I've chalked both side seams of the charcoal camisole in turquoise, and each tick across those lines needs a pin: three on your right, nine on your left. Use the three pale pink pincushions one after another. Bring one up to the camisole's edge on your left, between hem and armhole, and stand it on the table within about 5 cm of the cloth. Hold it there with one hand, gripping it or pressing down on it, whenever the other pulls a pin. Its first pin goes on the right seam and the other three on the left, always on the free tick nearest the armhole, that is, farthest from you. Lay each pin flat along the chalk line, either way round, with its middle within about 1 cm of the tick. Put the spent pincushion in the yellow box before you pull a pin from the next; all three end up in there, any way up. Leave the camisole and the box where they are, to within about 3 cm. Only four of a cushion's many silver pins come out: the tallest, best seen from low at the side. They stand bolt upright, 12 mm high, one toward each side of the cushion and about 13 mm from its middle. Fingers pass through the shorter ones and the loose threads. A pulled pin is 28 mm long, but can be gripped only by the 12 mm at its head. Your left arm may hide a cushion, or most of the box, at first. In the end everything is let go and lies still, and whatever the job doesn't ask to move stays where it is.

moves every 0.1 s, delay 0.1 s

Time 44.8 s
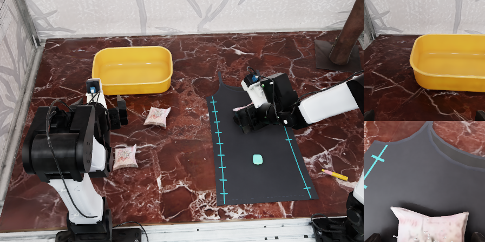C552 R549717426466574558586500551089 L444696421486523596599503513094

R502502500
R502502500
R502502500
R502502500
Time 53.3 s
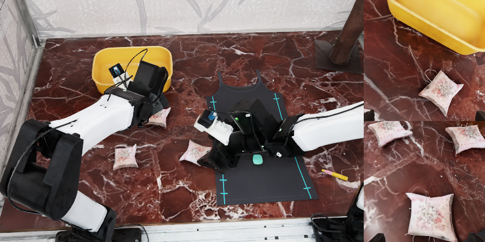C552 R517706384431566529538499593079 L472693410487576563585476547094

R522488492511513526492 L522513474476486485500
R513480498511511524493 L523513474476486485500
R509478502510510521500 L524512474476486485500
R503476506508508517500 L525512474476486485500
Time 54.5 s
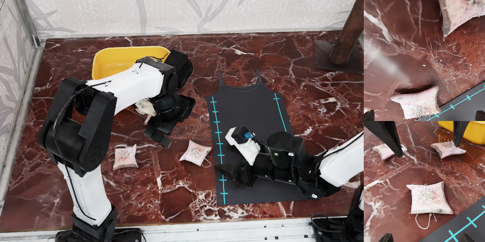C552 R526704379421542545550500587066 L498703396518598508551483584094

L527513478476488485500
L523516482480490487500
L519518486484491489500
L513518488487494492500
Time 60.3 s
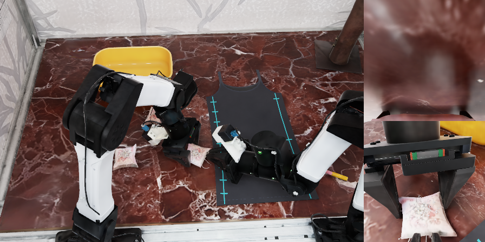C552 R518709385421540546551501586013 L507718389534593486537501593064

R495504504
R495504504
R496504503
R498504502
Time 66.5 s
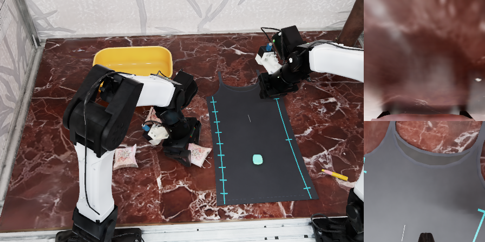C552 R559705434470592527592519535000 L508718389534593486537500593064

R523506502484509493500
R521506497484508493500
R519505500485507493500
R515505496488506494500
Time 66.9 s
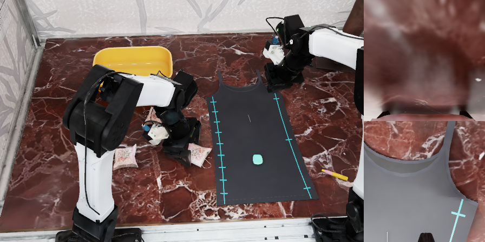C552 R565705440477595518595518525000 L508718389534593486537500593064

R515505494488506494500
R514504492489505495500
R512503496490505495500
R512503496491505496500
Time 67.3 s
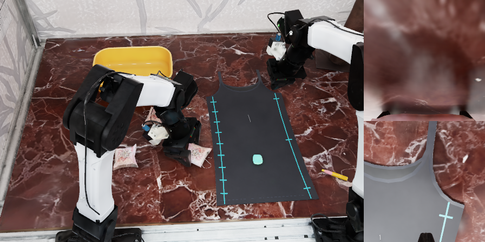C552 R568706442480597513597517520000 L508718389534593486537500593064

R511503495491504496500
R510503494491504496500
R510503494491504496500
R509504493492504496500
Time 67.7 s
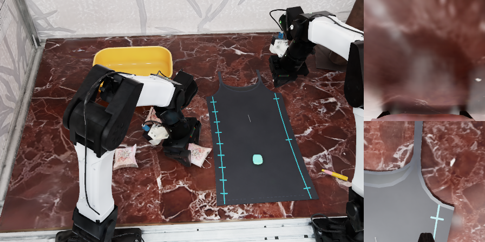C552 R571706445483598510597516516000 L508718389534593486537500593064

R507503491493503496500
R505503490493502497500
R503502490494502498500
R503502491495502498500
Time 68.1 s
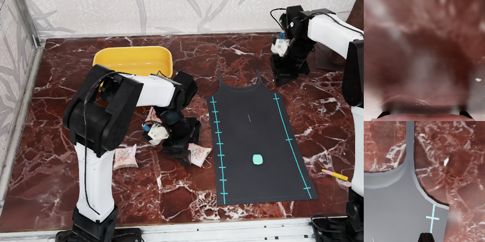C552 R572706445484598508598515515000 L508719389534593486537500593064

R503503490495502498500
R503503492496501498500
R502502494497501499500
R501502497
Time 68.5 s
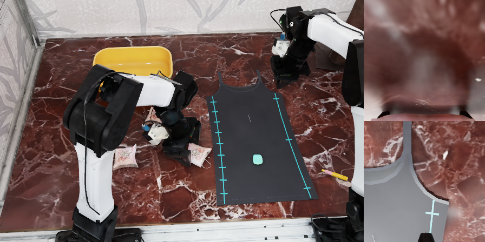C552 R572706443485599504598514513000 L508719389534593486537500593064

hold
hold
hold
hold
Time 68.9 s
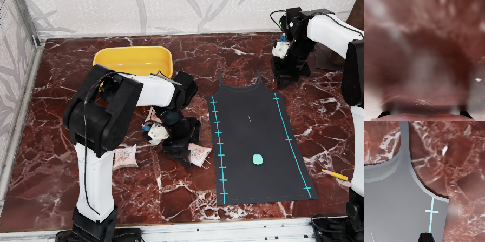C552 R573707442485599503598514512000 L508719389534593486537500593064

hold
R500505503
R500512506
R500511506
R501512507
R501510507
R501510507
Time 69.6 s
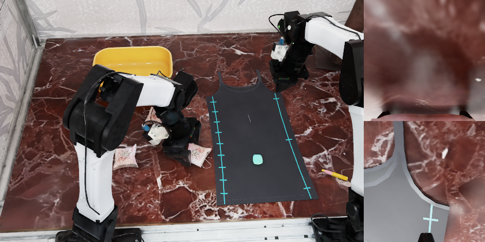C552 R573710443486599502598514512000 L508719389534593486537500593064

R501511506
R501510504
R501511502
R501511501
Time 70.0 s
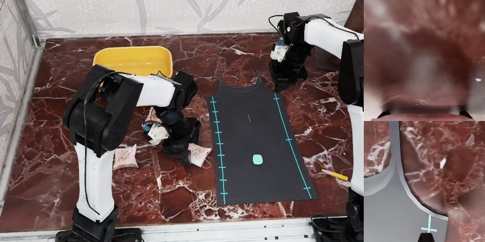C552 R573712445485599503598514512000 L508719389534593486537500593064

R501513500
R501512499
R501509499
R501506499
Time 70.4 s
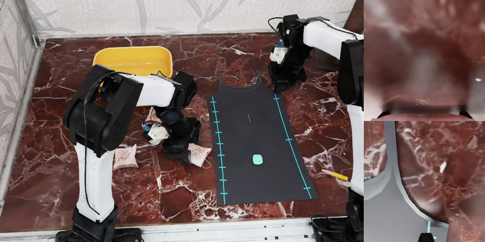C552 R573714445485599503598514512000 L508719389534593486537500593064

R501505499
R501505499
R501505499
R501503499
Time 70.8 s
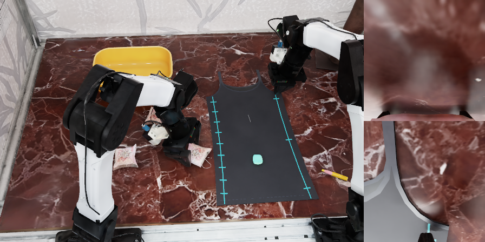C552 R573715445485599504598514512000 L508719389534593486537500593064

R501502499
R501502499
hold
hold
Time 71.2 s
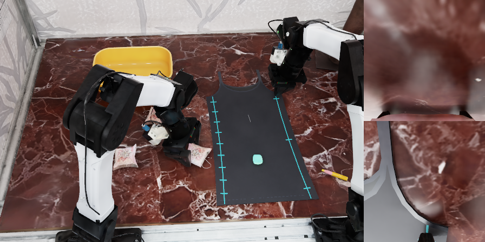C552 R573716445485599503598514511000 L508719389534593486537500593064

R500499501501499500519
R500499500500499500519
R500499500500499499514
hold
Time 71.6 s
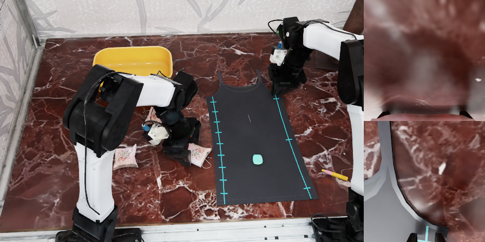C552 R573716445485599504598514512019 L508719389534593486537500593064

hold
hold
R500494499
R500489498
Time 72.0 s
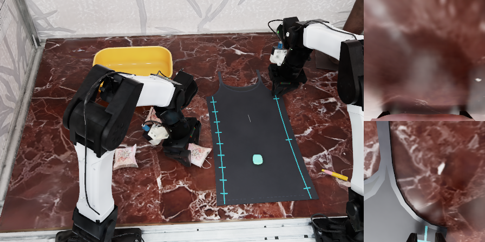C552 R573716445486599503598514512019 L508719389534593486537500593064

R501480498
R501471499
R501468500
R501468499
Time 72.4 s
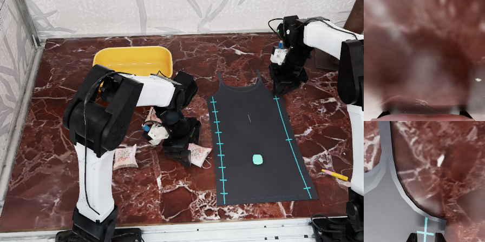C552 R573714444486599501598513512019 L508719389534593486537500593064

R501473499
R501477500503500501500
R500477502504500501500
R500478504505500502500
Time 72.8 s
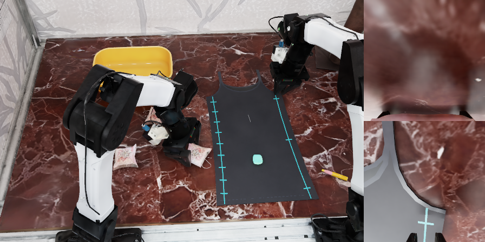C552 R574712443487599499598513512019 L508719389534593486537500593064

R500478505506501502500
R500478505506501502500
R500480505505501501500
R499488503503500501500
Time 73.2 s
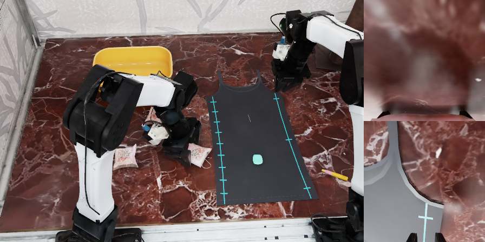C552 R574708443486599502598513512019 L508719389534593486537500593064

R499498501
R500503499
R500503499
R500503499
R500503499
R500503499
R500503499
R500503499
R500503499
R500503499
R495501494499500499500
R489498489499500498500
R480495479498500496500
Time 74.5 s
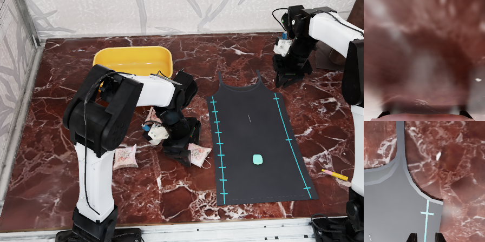C552 R574706444486599504598514513019 L508719389534593486537500593064

R472490471498500495500
R472486472499500495500
R472488472500501495500
R474495471500502494500
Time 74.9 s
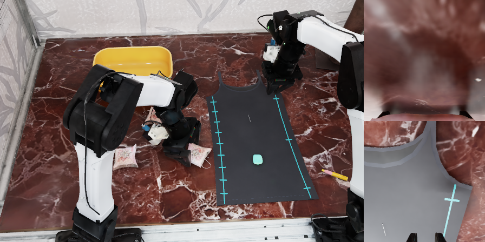C552 R566706437489599500598511515019 L508719389534593486537500593064

R475501469499503493500
R481500478500503495500
R484501484501503496496
R488502488502503496500
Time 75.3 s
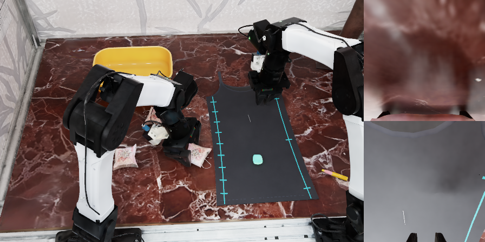C552 R558707428494600497598506517019 L508719389534593486537500593064

R489503488502503496500
R487502489503502497500
R488501491503502498500
R491499494503502498500
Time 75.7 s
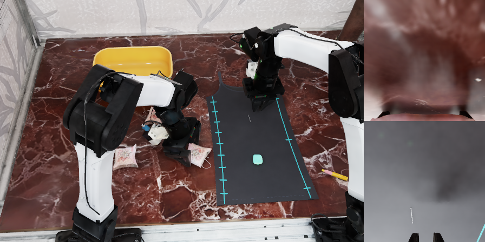C552 R554709424498600496599503515016 L508719389534593486537500593064

R493498496503502499500
R493498496503502499500
R493499495503501498500
R492499494503501498500
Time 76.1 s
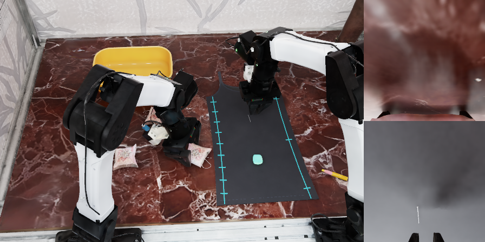C552 R552710422499600496599502515016 L508719389534593486537500593064

R493499495503501498500
R495499496
R498497499
R499497499
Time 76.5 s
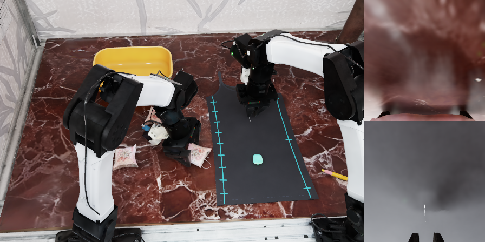C552 R550711421500600496599500515016 L508719389534593486537500593064

R499497499
R499497499
R498496500
R498495501
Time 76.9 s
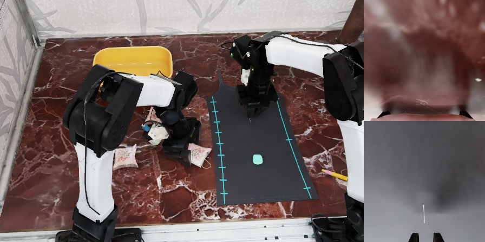C552 R550711420501600497599499514016 L508719389534593486537500593064

R499497501
hold
hold
hold
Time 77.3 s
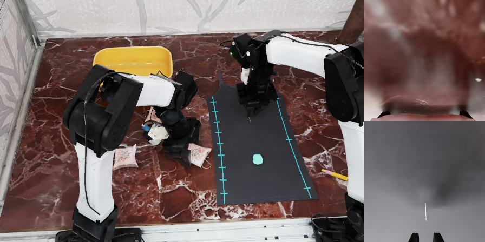C552 R550710420501600499599499514016 L508719389534593486537500593064

hold
R499505503499499500500
R498510507499498500500
R498514510499497500500
R497517512499497500500
R498519512499497500500
R499518510499497500500
R500516508499497500500
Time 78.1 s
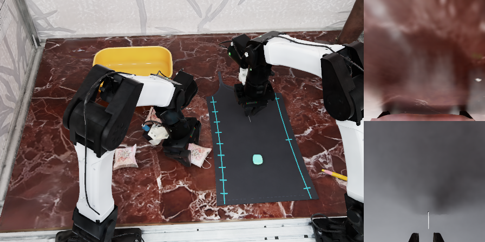C552 R549712422500600500599500515016 L508719389534593486537500593064

R500517507
R500517505
R501520504497499499500
R502521502497499499500
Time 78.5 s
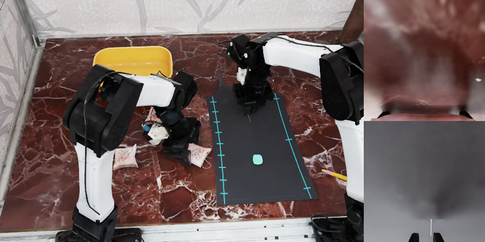C552 R548713423500600501599500517016 L508719389534593486537500593064

R503520502497499499500
R503517501497499499500
R504517500496499498500
R504517499496499498500
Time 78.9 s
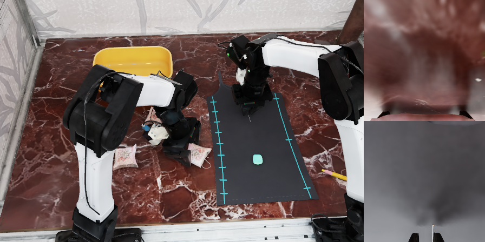C552 R548714424499600502599501517016 L508719389534593486537500593064

R504516499496499498500
R504516499496499498500
R504513500497499499500
R503507501
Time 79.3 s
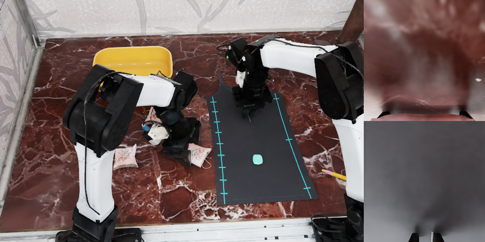C552 R548717424500600499598500517016 L508719389534593486537500593064

R501502501
R501502501
R501502501
R501502501
R501502501
R501502501
R501502501
R501502501
R501502501
R501502501
R501502501500500500485
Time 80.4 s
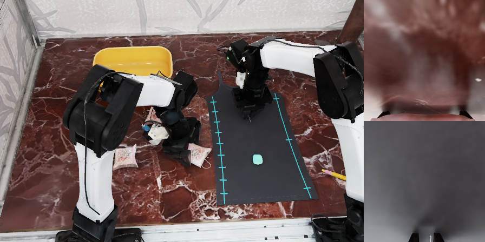C552 R548718424500600499598500518016 L508719389534593486537500593064

R501502501500500500485
R501502500
R500502498
R500502498
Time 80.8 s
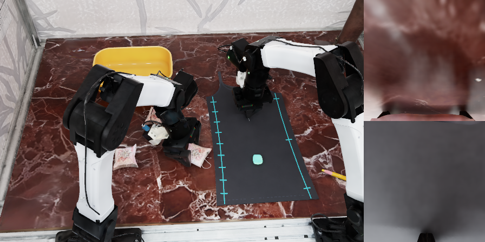C552 R549718424500600499598500518001 L508719389534593486537500593064

R500502498
R500495498
R500489498
R502481499
R503472501
R510465509500502501500
R517461517500503503500
R526462522500504505500
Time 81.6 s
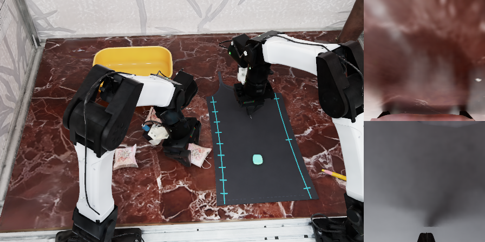C552 R550713426500600498599500517001 L508719389534593486537500593064

R529464523499504506500
R524470517499503506500
R521480516498502507500
R520490515498502507500
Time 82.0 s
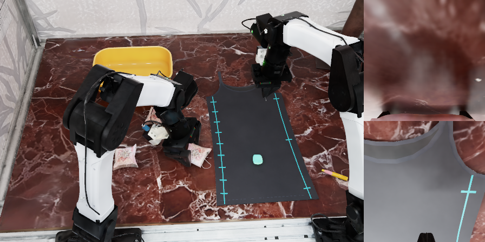C552 R562705435497600500599503510001 L508719389534593486537500593064

R514495512498501506500
R511497511499500506500
R507496511500500506500
R505495512500500506500
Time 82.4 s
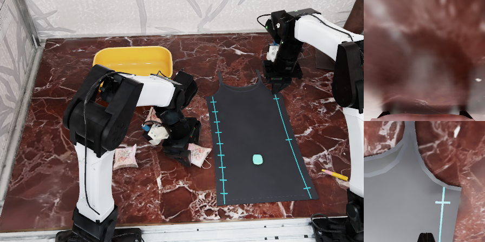C552 R569708439494600497600507506001 L508719389534593486537500593064

R502494511501500506500
R501493510501500505500
R500492507502500504500
R498491507502500504500
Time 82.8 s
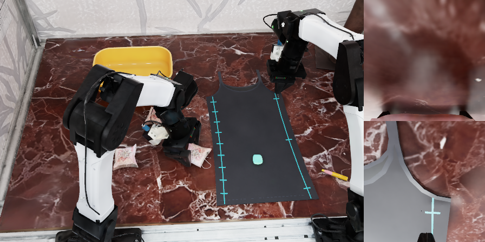C552 R572710442491600496599509505001 L508719389534593486537500593064

R498491507502500505500
R499493509502500505500
R501493510502500505500
R499491510503500504500
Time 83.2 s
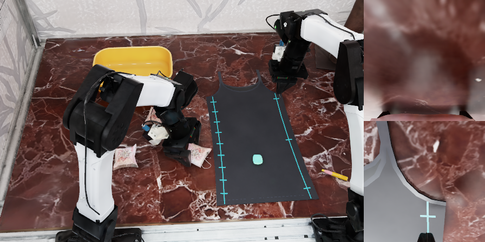C552 R573711442490599495599510505001 L508719389534593486537500593064

R496489508503500504500
R493488507503500504500
R493488506503500504500
R493488505503500504500
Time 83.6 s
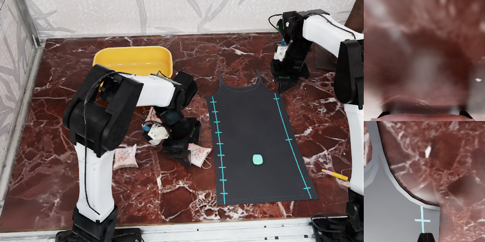C552 R575711443490599495599510504001 L508719389534593486537500593064

R493489505503499503500
R494489505503500503500
R496491503
R499494501
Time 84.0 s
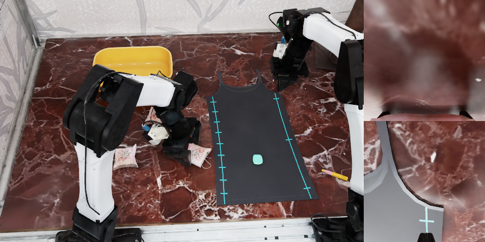C552 R574710444488599497599512504001 L508719389534593486537500593064

R499495500
R500495500
R500495500
R501495500
R501496500
R500496500
R500496500
R500496500
